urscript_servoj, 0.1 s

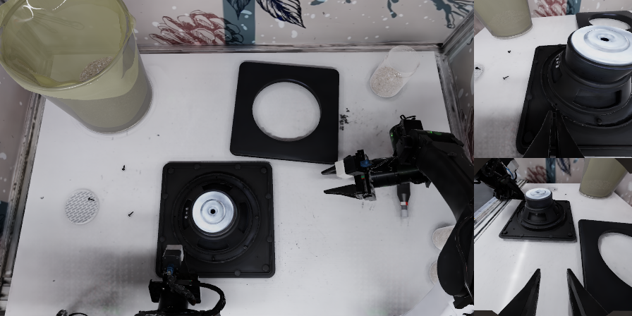R joints -6 118 77 -67 -60 -109, 335 -193 98, -5 88 -48, 100 6 0, 41. L joints -78 77 21 -18 -54 -69, 172 137 55, 83 0 -56, -2 -100 -3, 7. Camera 147 2 848, 31 1 -95, 0 -100 -1
servoj([-0.0997, 2.0560, 1.3516, -1.1736, -1.0433, -1.9064]) # right
rq_move(145) # right
servoj([-1.3691, 1.3523, 0.3685, -0.3142, -0.9461, -1.1995]) # left
rq_move(236) # left

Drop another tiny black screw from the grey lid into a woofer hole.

rq_move(146) # right
servoj([-1.3690, 1.3488, 0.3742, -0.3130, -0.9475, -1.1942]) # left
rq_move(255) # left
